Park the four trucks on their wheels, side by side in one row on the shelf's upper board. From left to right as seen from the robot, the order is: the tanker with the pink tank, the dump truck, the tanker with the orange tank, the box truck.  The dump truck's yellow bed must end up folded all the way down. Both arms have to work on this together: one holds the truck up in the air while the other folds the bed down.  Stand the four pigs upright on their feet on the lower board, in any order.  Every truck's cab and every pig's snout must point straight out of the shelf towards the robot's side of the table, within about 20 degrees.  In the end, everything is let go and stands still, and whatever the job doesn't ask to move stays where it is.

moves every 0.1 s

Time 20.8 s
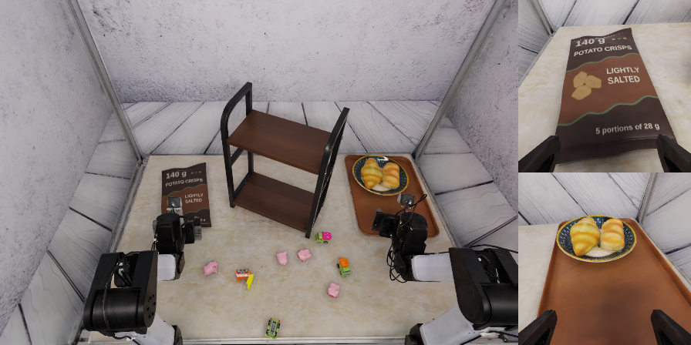C548 R609698390522535591597498477088 L437705385489549587599506509087

R495503498499501501492
R491505496498502502492
R475510492496502504489
R464513487495503505492
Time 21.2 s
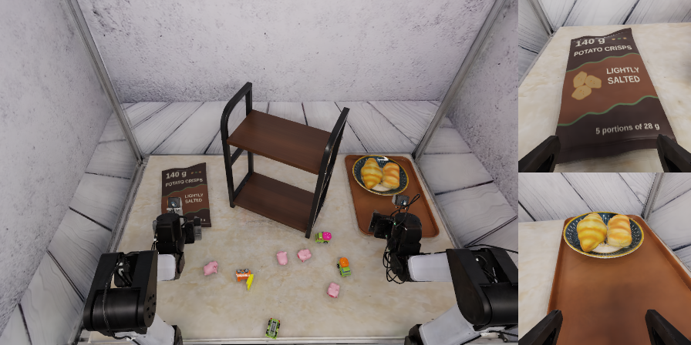C548 R603700390520537591598499479075 L437705385489549587599506509087

R450514479494502506489
R445513472495503505492
R445508465496502504489
R448506462498503503492
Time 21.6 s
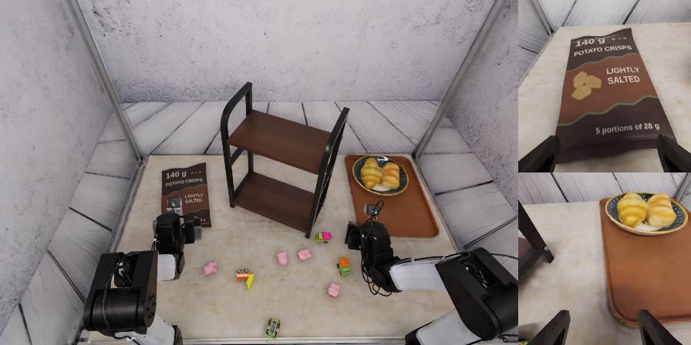C548 R580704381511544589599502487061 L437705385489549587599506509087

R453503460499502502488
R454502460501501501492
R453501463502498500500
R451500468503497500500
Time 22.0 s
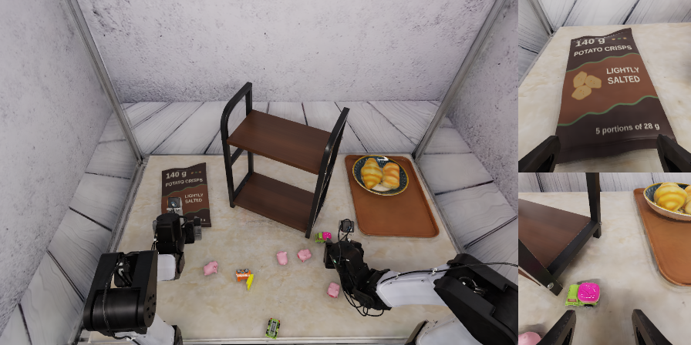C548 R558706368501545589600502498052 L437705385489549587599506509087

R448500473503495500500
R443500478503494500500
R441501476503493500500
R441501473504493500500
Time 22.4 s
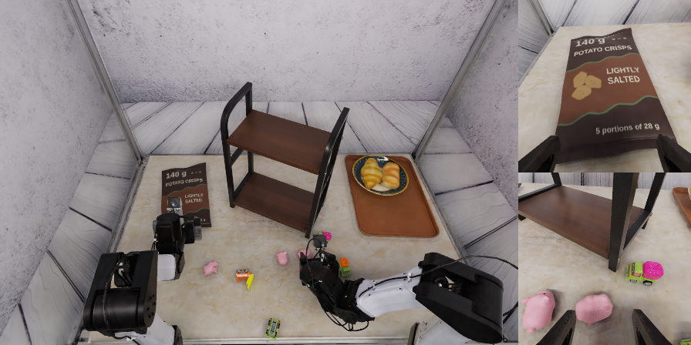C548 R537707358488544589599502512052 L437705385489549587599506509087

R450503472503494500500
R458503474503495500500
R474501482503498500500
R483500488503499499500
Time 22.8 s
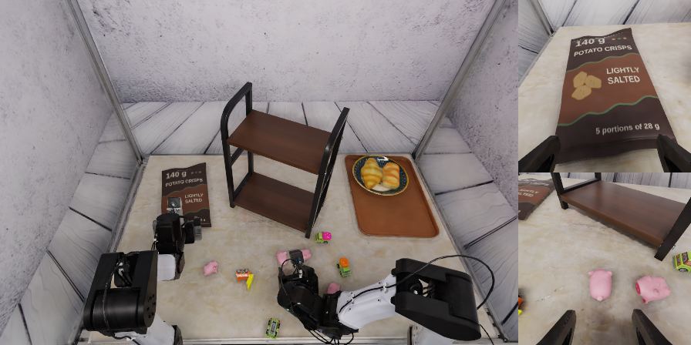C548 R522709349478543588597501523052 L437705385489549587599506509087

R494498495503501499500
R499498500502503500500
R501497502502503500500
R502497502502503500500
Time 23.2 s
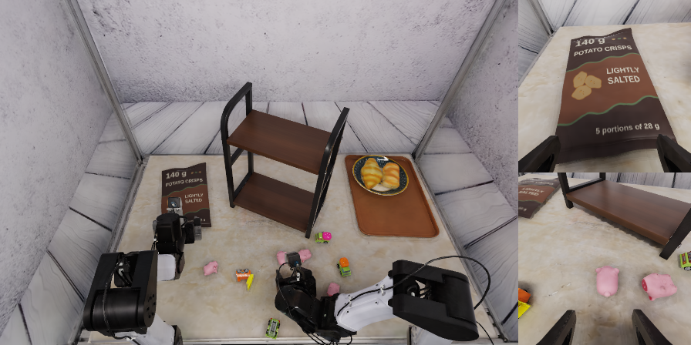C548 R520709347477543588597501524052 L437705385489549587599506509087

R502497502502503500500
R502497502502503500500
R501498502502503500500
hold
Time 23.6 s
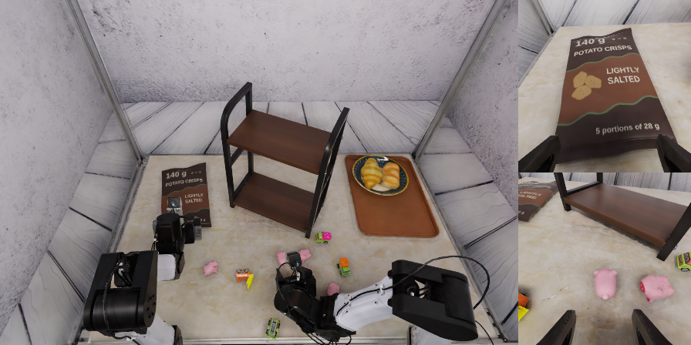C548 R521709348479541589598501522052 L437705385489549587599506509087

hold
hold
hold
hold
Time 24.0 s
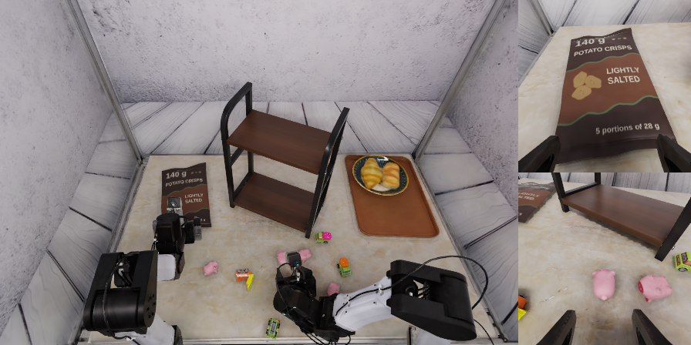C548 R521709348480541589598501521052 L437705385489549587599506509087

hold
R496502502500499501500 L505500500500503500493
R493504505501499502500 L511500499499506500493
R491512513 L524499497499511501489
R489516520501499503500 L535498495499517501492
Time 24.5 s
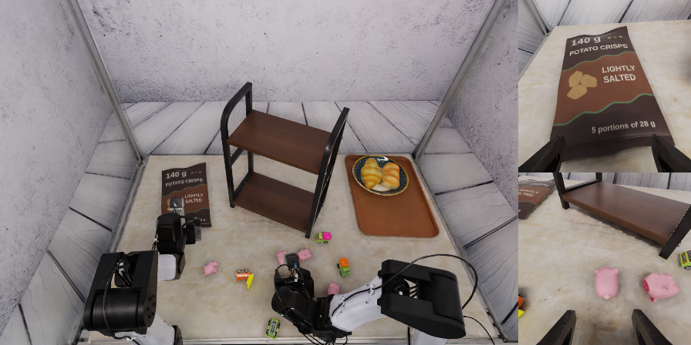C548 R520712349481541589598500521052 L440705385493550587600506505076

R490516525501499502500 L550494491500523501489
R491513526 L557492486501527501492
R491506520500497502500 L563491481502531501489
R492502514500497502500 L565492477501533501492
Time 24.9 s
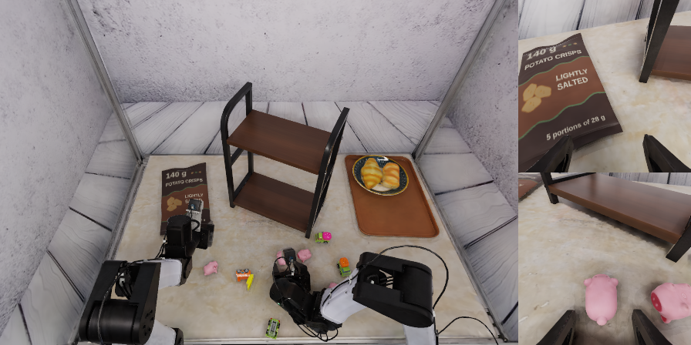C548 R520718356483541590598499518052 L456703382515549586598507479062

R493499508500497502500 L565494471501535501489
R494500504500497502500 L566496467501537501492
R496501503499497501495 L562499461500538500500
R497501503499497501495 L559500457500540500500
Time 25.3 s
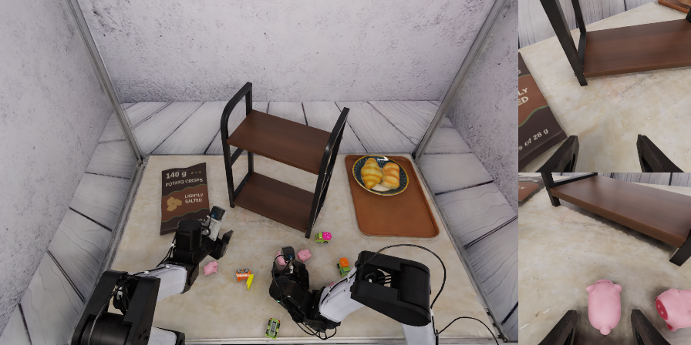C548 R519717357483540590598500519049 L475702374544548576584507447052

R497500502499497501493 L554500452500540499500
R497500502499498501495 L552499449501541498500
R497500501499498500472 L548497444502542496500
R498500501500499500474 L545496442502542495500
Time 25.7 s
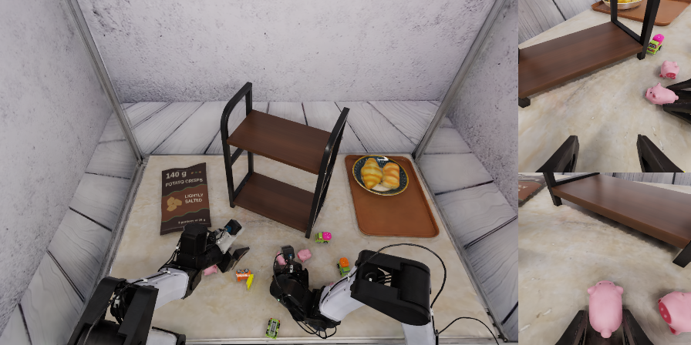C548 R518718358481541589598500520025 L489701362570546555559507419052

R499500501500499500487 L540492438503542493500
R500500500 L538489436503542491500
R501499499499500499500 L530488440503537491500
R502497499499500498500 L524488446502532491500
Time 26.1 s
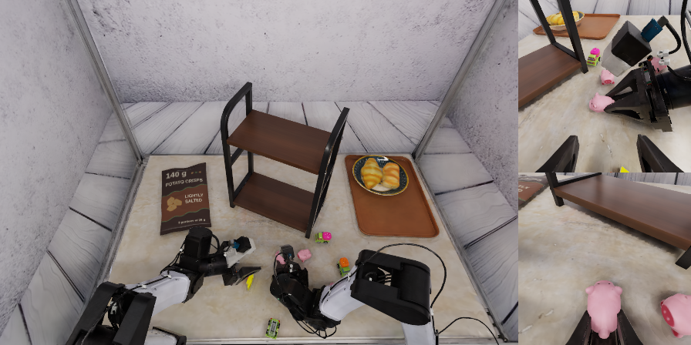C548 R518718358480541589598501521019 L499699347588540527527507404052

R501490498498498496500 L515491459501523493500
R500483498497496496500 L510494470501516494500
R496478498495492495500 L505497480500510496500
R493477498494488495500 L504498485499507497500
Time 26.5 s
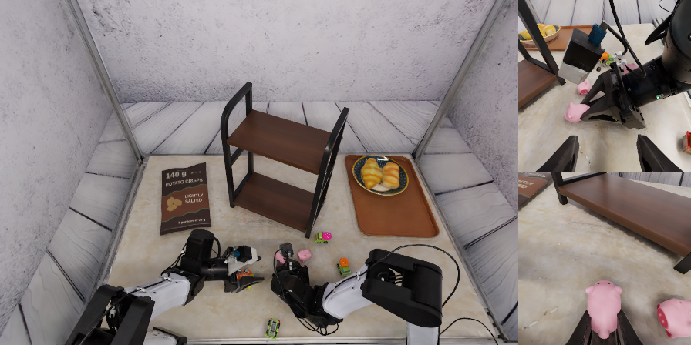C548 R517714358478544587597498526019 L501697341592536516514507401052

R490487498492482493500 L503497489500505498500
R490497496490478491500 L503497491500504498500
R490504494490475491500 L502498491500504498500
R489505491490473492500 L502498491500504499500
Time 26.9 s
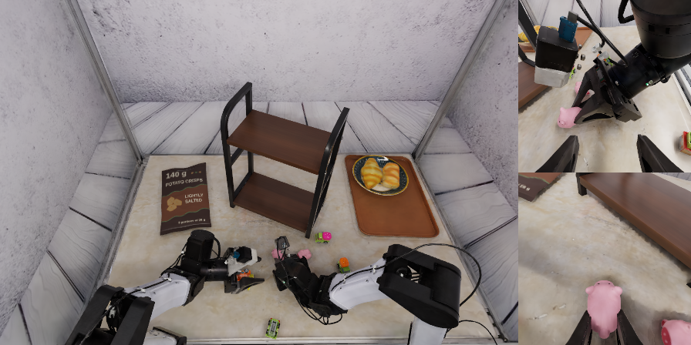C548 R515714358466554577590494543019 L502697340593535514513507401052

R489502488491471493500 L502498493500503499500
R490501486492471494500 L501498495
R491500484493470496500 L500500497
R492500481494470497500 L500502499
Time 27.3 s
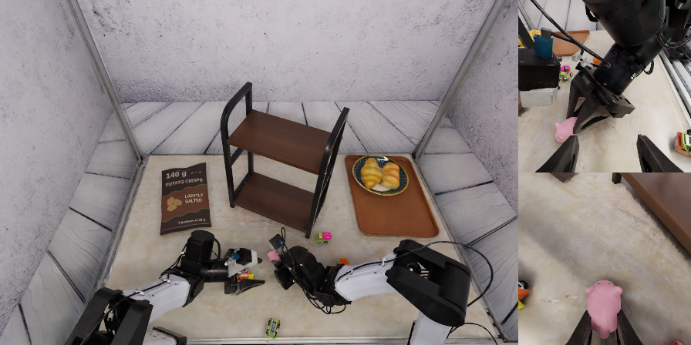C548 R513715357451561562576494565019 L502696338593534512510508401052

R494498479495469498500
R495496477496469499500
R495492476497468501500
R496490475497468502500
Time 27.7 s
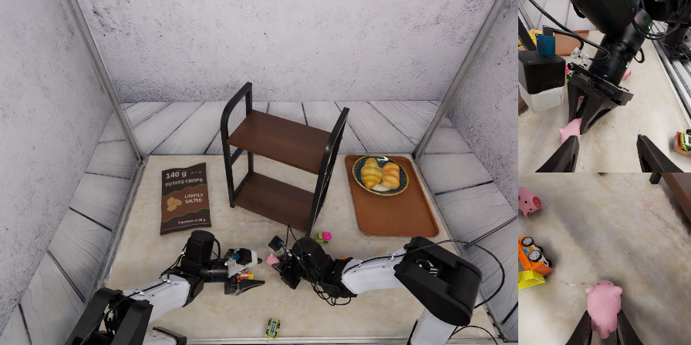C548 R512714354437564545556496583019 L502696338593534512510507401052

R497488472498467504500
R498486470499467506500
R500483467500466508500
R501480465501465510500
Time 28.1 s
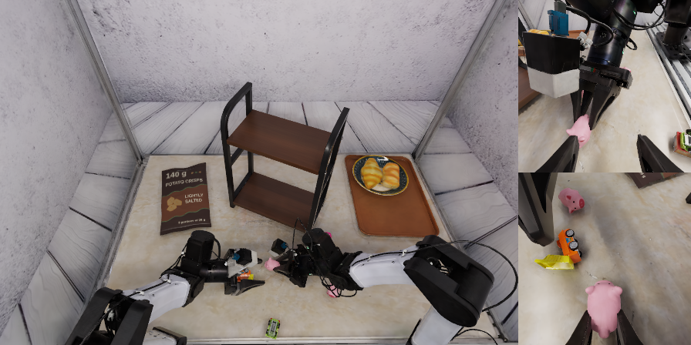C548 R513711349424560525531498595019 L502697338593534512510507401052

R504476465502465513500
R506472464503465515500
R508473466503469515500
R508474468503473514500
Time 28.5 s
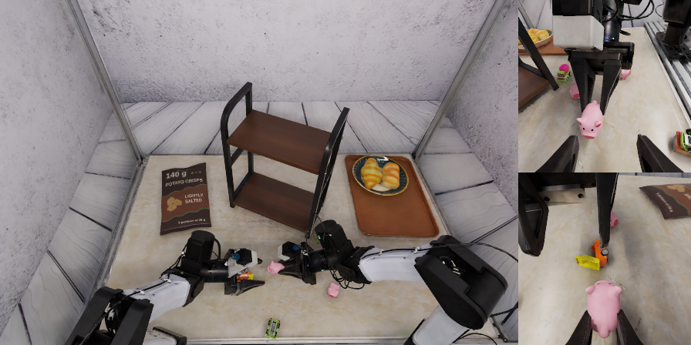C548 R515704344413549505504496600019 L502697338593534512510507401052

R507480474502480511500
R506485480501486507500
R504491484499491504500
R503494486498494503500
